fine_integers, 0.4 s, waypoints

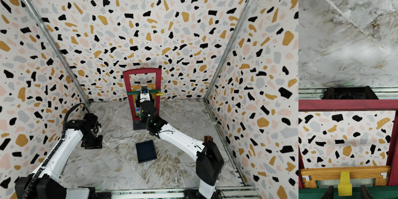R 461 0 397, 99 6 10, 6 -100 -1, 35. L 238 293 164, 0 0 -100, -1 -100 0, 40. Camera -43 -27 865, 68 0 -73, -2 -100 -2
46086,42,39703,-20778,-500,-22889,3522,23755,29329,16366,-31406,193,25,3980

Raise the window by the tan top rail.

47293,467,39360,-20775,-844,-22725,3576,23755,29329,16367,-31406,193,25,4048
